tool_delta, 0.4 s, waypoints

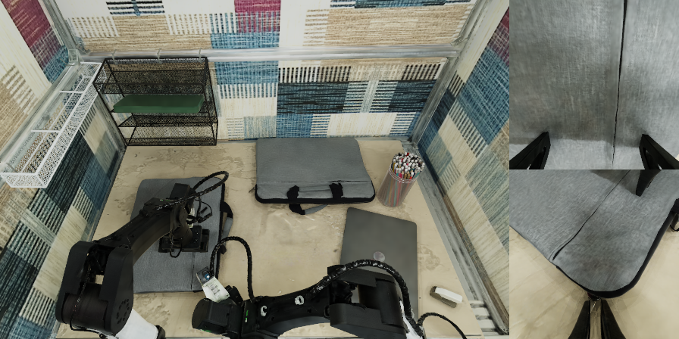R -134 851 269, -46 67 59, 80 2 60, 10. L -214 830 401, 1 99 12, 100 -1 -1, 88. Camera 876, -2 77 64, 100 3 0

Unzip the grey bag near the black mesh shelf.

R498501501499499500490 L491498508501496499501
